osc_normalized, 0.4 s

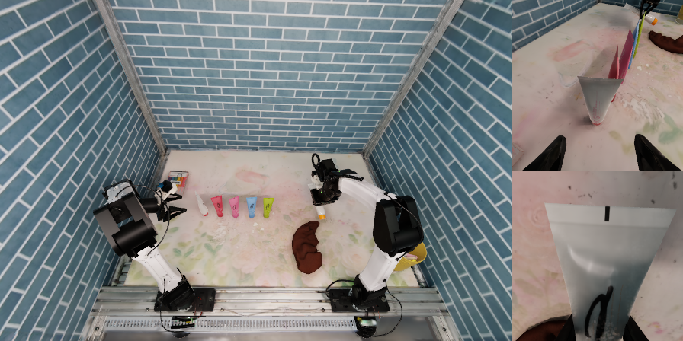R 370 -216 75, 22 3 -98, 21 -98 2, 37. L 310 356 143, 37 -81 -46, -90 -44 4, 63. Camera -143 85 893, 64 -2 -77, 0 -100 3

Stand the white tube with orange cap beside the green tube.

[-0.164, 0.319, 0.069, 0.062, -0.393, 0.013, 0.34, 0.000, 0.000, 0.000, 0.000, 0.000, 0.000, -0.35]
